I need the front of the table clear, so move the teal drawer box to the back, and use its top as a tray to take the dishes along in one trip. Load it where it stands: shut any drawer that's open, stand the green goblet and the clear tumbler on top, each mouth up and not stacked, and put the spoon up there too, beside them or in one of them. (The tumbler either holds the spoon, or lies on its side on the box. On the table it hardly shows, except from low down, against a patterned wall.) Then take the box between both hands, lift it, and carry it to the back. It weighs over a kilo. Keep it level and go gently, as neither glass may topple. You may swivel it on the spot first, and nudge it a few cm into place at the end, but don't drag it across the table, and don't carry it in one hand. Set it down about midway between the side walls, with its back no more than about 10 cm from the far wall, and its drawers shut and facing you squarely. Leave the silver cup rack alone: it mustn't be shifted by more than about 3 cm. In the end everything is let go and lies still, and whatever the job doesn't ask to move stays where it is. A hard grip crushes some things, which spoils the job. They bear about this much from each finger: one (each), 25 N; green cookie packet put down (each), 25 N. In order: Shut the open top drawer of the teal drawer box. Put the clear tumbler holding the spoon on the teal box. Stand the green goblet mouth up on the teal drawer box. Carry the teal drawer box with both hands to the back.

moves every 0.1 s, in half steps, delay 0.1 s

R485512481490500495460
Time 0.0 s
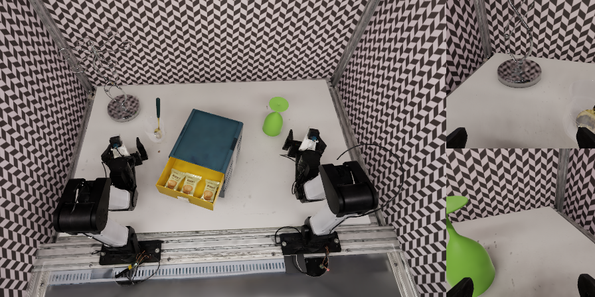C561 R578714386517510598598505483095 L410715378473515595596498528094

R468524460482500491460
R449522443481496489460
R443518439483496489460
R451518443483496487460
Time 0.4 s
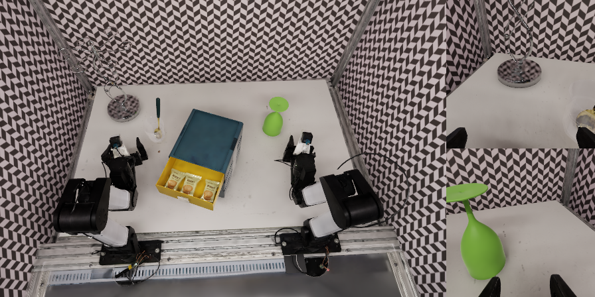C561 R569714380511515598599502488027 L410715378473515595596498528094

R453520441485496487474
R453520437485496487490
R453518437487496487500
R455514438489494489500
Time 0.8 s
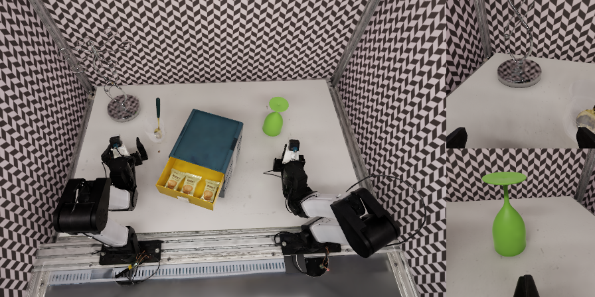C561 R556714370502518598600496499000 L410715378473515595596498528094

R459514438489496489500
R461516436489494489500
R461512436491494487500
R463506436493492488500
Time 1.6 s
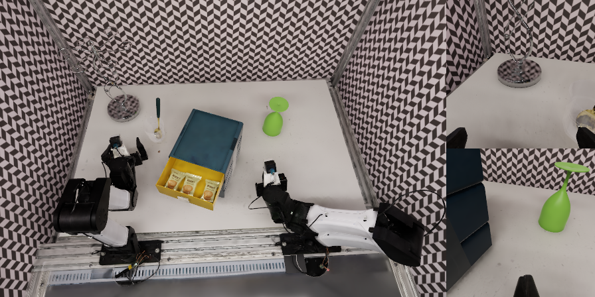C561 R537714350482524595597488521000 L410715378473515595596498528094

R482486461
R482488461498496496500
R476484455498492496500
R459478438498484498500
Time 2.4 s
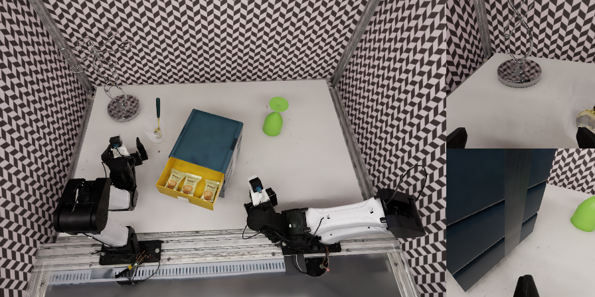C561 R524710332465528589590485540000 L410715378473515595596498528094

R476480457502492500500
R482482457502494498500
R481482451502492496500
R467476434502484496500
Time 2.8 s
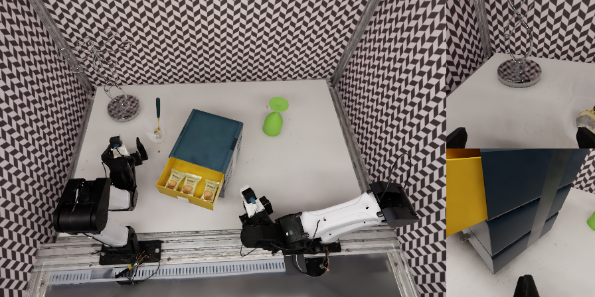C561 R517709323456530584585484550000 L410715378473515595596498528094

R480478455504490500500
R482482459504492496500
R476480453502490494500
R461474436500484492500
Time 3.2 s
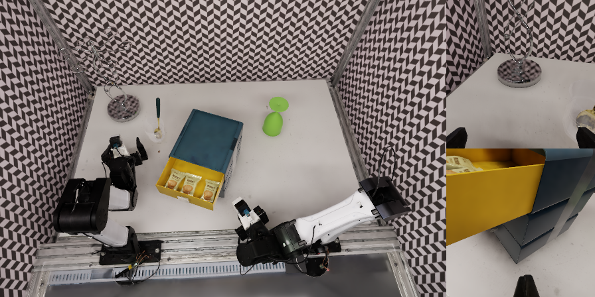C561 R512707313449532579579482558000 L410715378473515595596498528094

R469476448500488496500
R464478458501490490500
R456480460501488486500
R439476451499484484500
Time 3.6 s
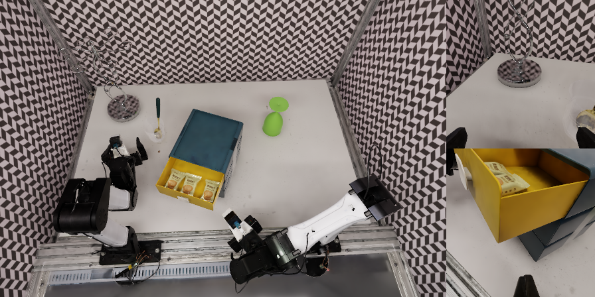C561 R503703304444535575574481565000 L410715378473515595596498528094

R450480457499486486500
R445480479499488484500
R438476497499492484500
R425470508499492486500
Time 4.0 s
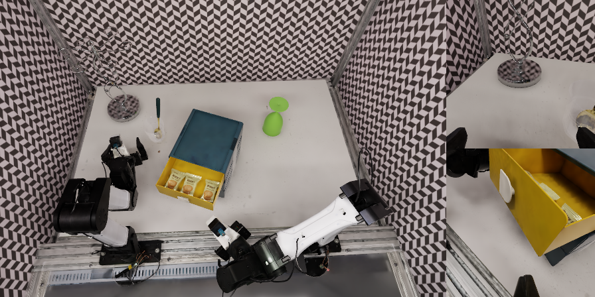C561 R495700300442539571569478569000 L410715378473515595596498528094

R434474506499494490500
R456478528500502494500
R473482553500510496500
R494486572500520498500
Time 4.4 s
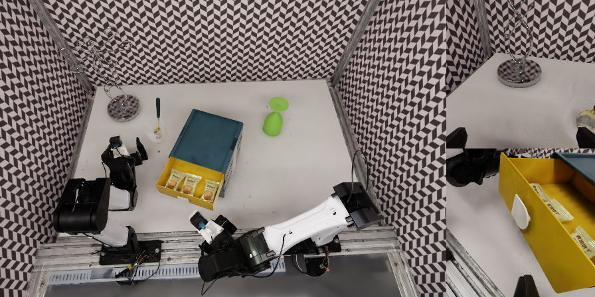C561 R487697305445542572570476567000 L410715378473515595596498528094

R510488577502524502500
R516492569502524502500
R520492567502524500500
R524492573502524500500
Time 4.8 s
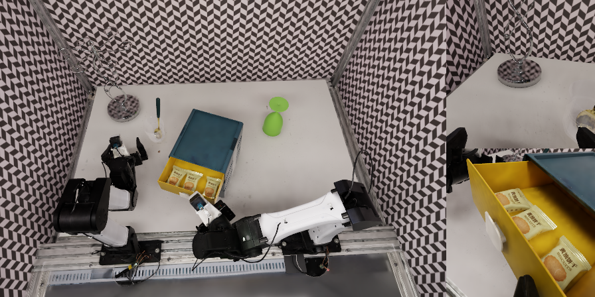C561 R488696317454542578578476558000 L410715378473515595596498528094

R524492573502524500500
R519492551502518500500
R516492543502516502500
R514490539502514502500
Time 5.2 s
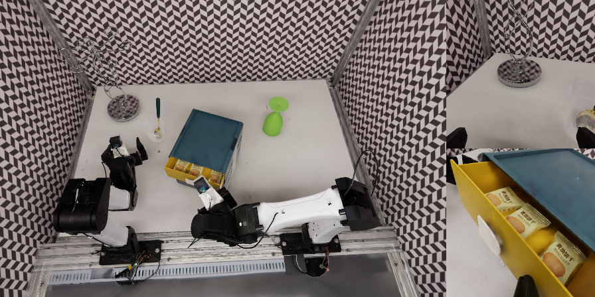C561 R491696326463542583584476549000 L410715378473515595596498528094

R514490541502514502500
R514490539502514502500
R510490531502510500500
R507490524502508500500
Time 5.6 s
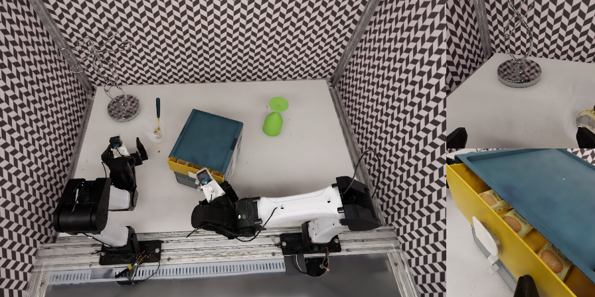C561 R494696332469542585587476544000 L410715378473515595596498528094

R505490522502508500500
R505490522502508502500
R505490522502508502500
R503490520502508500500
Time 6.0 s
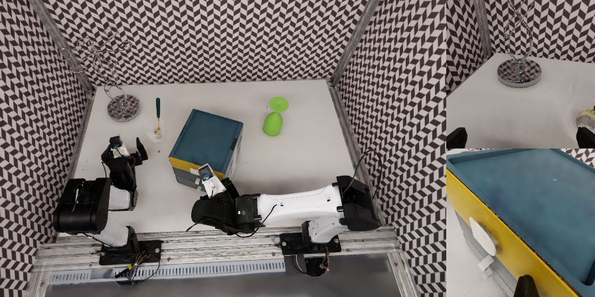C561 R495696334471542586588476541000 L410715378473515595596498528094

R501490514502506500500
R501490514502506500500
R503492512504506500500
R505492512504506500500
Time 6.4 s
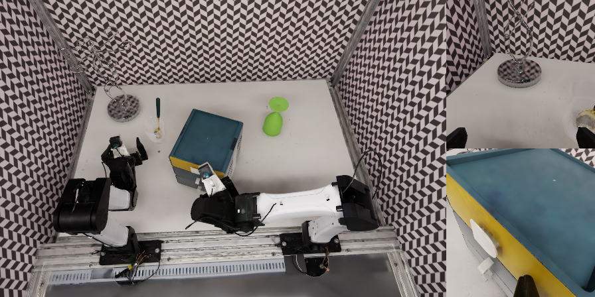C561 R494696335471543586588477541000 L410715378473515595596498528094

R505490512504506500500
R505492512504506500500
R505492512504506500500
R503492510
R504492506
R504494504
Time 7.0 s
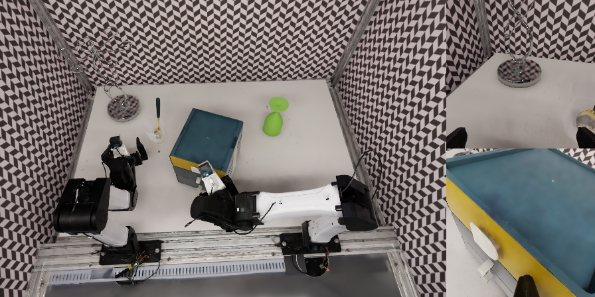C561 R494696336472543586589477540000 L410715378473515595596498528094

R504494502
R504494502
R504494502
R504496502
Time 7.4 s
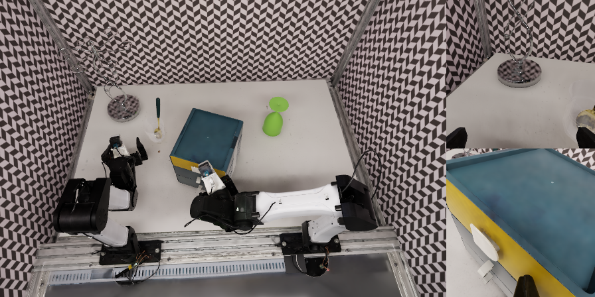C561 R495695336473542587589477539000 L410715378473515595596498528094

hold
hold
hold
hold
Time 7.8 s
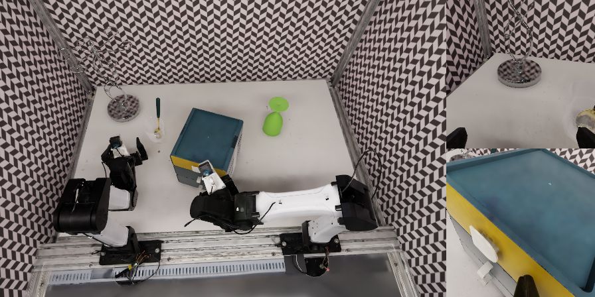C561 R495695336473541587589476538000 L410715378473515595596498528094

R519498477500504498500 L522516505492512500500
R540496458500508496500 L544532508484524501500
R557492443498510502500 L565542513478534501500
R564492431494506508500 L581544518474542501500
R588490457487510517500 L589542521474544501500
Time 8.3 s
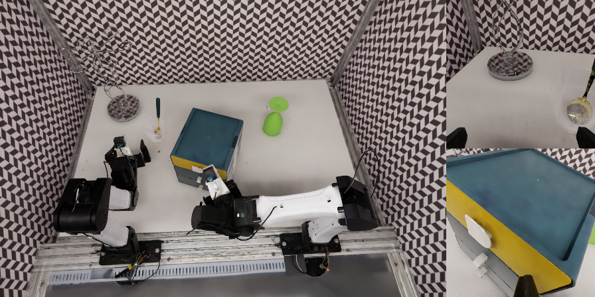C561 R500694330478539589591475534000 L416720379484523596599500517094

R607484484483518525500 L589540519476544501500
R615482524481526527500 L577534528480538501500
R612492548479528521500 L562528539482532499500
R607502562479532515500 L538516546490520499500
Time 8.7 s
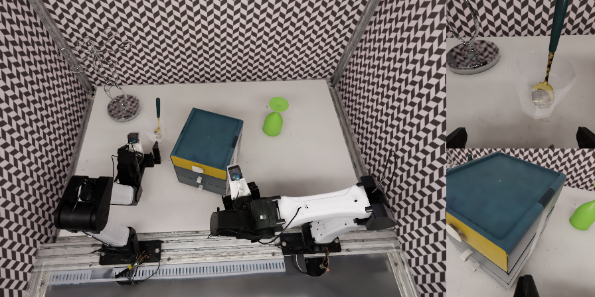C561 R516686333483539590597493522000 L427724384502532595600500498094

R601508557477530515500 L522504543496512500500
R594510547475526517500 L513504527498508502500
R590512541473524519500 L509504515498506502500
R582510538475522519500 L508502506
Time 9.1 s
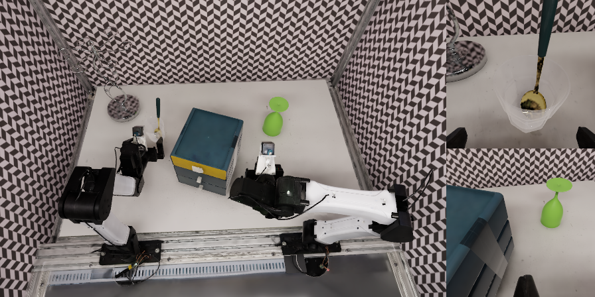C561 R535681345500542591600508497000 L429724388505533594600499495094

R574508540475520519500 L506502504
R562508533477518519500 L506502506
R551504529481514521500 L506500506
R529498520487506519500 L504500506
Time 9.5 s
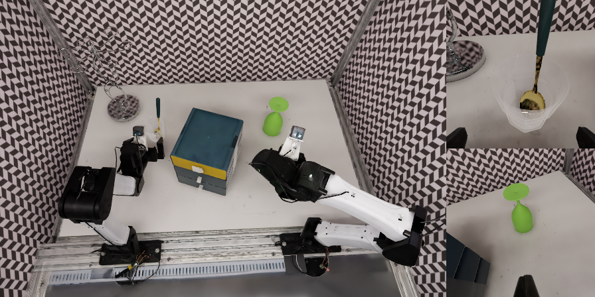C561 R552679354517548586595515473000 L430724389506534594600500494094

R515498513491502518500 L504502502
R494502504491494514500
R480506499491488512500
R472506495493484510500
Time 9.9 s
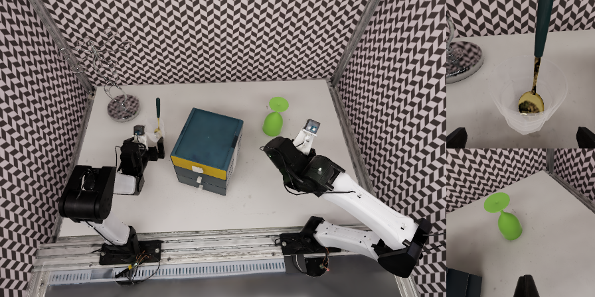C561 R557678356522549584592518466000 L430725389507534594600500493094

R470508494493484510500
R472508495493484510500
R474508495493486510500
R476508495494488508500
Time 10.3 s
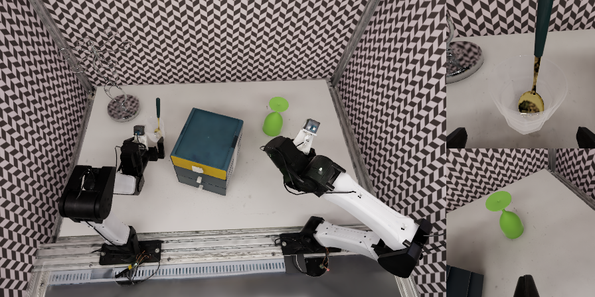C561 R556678356519550584593519468000 L430725389507534594600500493094

R480506497496490506500
R486506497496492504500
R492502500
R496502500
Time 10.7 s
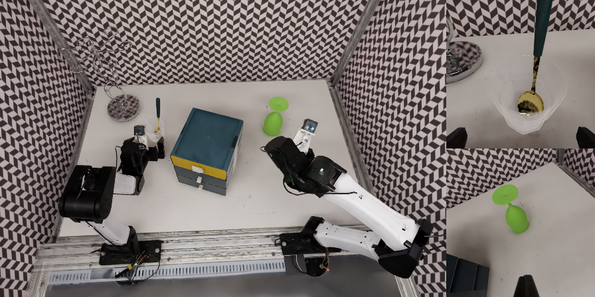C561 R554679355514553584593521471000 L430725389507534594600500493094

hold
hold
hold
L503502516502498498500
L508504532504496498500
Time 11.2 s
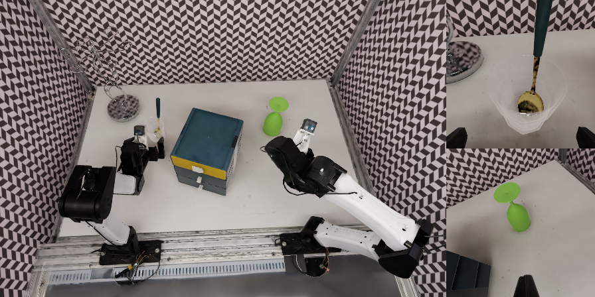C561 R554679355513553584594521472000 L430725389507534594600500493094

L510508547504498498500
L507504552506498498500
L498494538508496498500
L498492534506496498500
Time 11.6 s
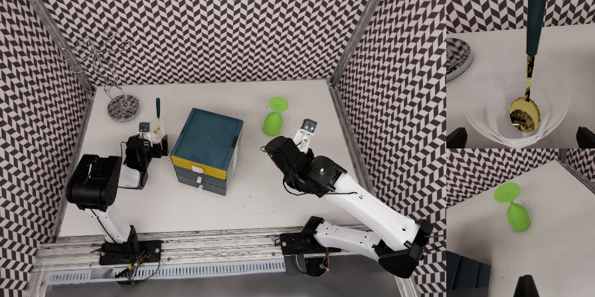C561 R554679355513553584594521472000 L433729396509536593600500491094

L496494530506496498500
L498498534504496498500
L497500522
L495498518
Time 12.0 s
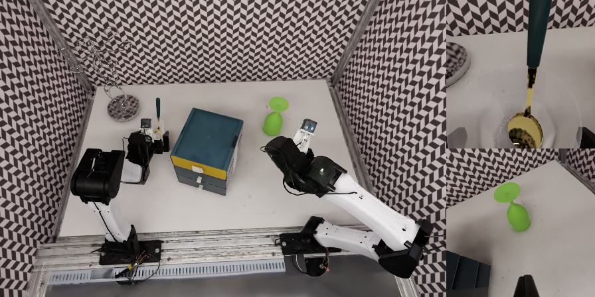C561 R554679355513553584594521472000 L433730400509536593600500491094

L495496518504496498500
L495500522504496498500
L495500522
L495498520504496498500
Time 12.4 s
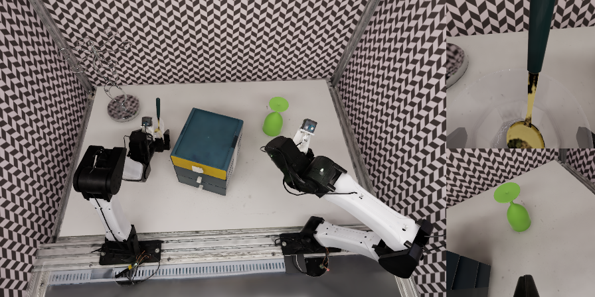C561 R554679355513553584594521472000 L433732403509536593600500491094

L495494520504496498500
L493492514504496498500
L494494508504496498500
L494496504
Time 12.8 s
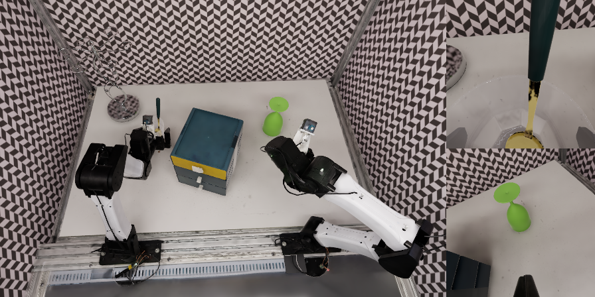C561 R554679355514553584594521472000 L434731405509535593600500491094

L494496504
L494494504
L494494504
L494494504
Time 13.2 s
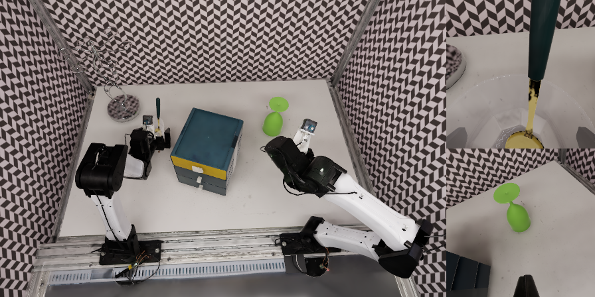C561 R554679355514553584594521471000 L434731405509535593600500491094

L494494504
L494496502
L496496502
hold
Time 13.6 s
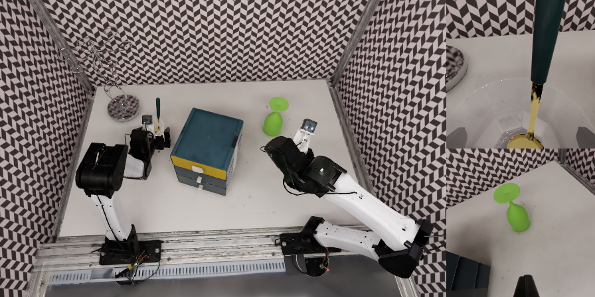C561 R554679355514553584594521471000 L433731405508534594600499492094

hold
hold
L500500500500500500495
L500500500500500500495
L500500500500500500490
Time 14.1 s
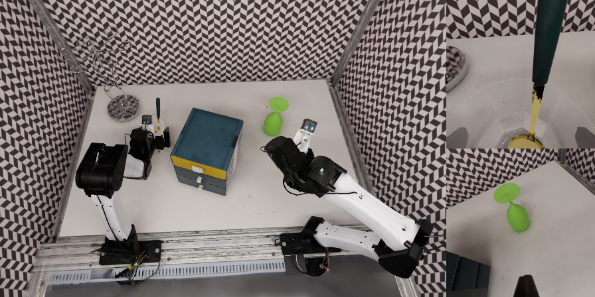C561 R554679355514553584594521471000 L433731405507534594600499492090

L500500500500500500490
L500500500500500500490
L500500500500500500490
L502500500500500500490
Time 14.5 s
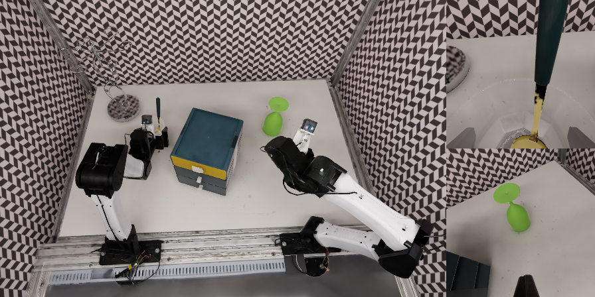C561 R554679355514553584594521471000 L433731405507534594600499493079

L502500500500500500495
L500500500500500500495
L502490492492502502495
L503480486484504501505
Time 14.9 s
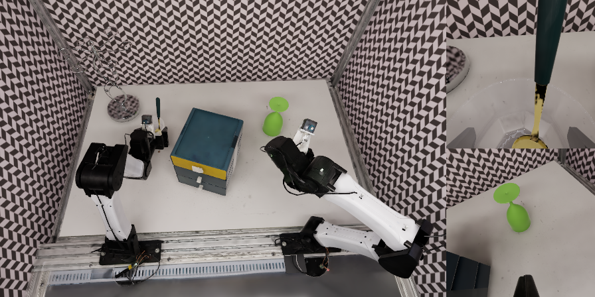C561 R554679355514553584594521471000 L433731405507535593600499493079

L517448481482510503500
L529416478486516501500
L541380478494522502500
L553364475498530500500
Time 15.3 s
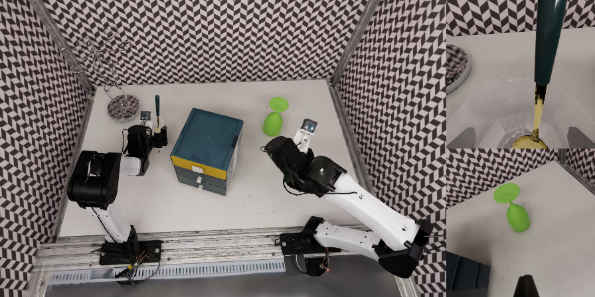C561 R554679355514553584594521471000 L434721403509540591600499490079

L558362467498532502500
L558366463496532502500
L560368459496530502500
L562368457496530502500
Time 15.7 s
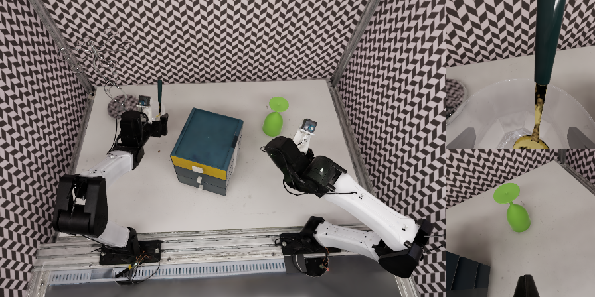C561 R554679355514553584594521471000 L441697401520537591598499479079

L567370451498528502500
L569372448500528502500
L579380440500528502500
L586388434502526502500
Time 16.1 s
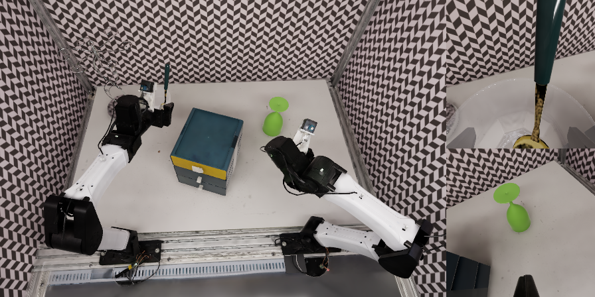C561 R554679355514553584594521471000 L452676397531536588594499467079

L587416437502524500500
L583440440502520500500
L573456448502514500500
L546466464502506500500
